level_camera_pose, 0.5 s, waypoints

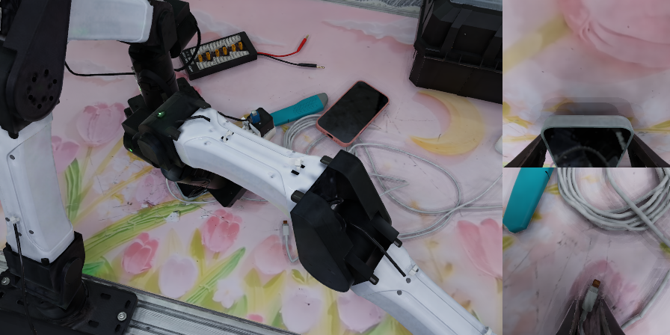R -20 705 413, 44 83 34, 65 -3 -76, 17. L -143 696 493, 6 99 -10, 87 0 49, 74. Camera 720, -1 85 52, 100 1 0
R495676353544583534565497424017 L464674373506599490587500549074

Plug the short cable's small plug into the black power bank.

R496676355546582534561498421017 L464674373506599490587500549032
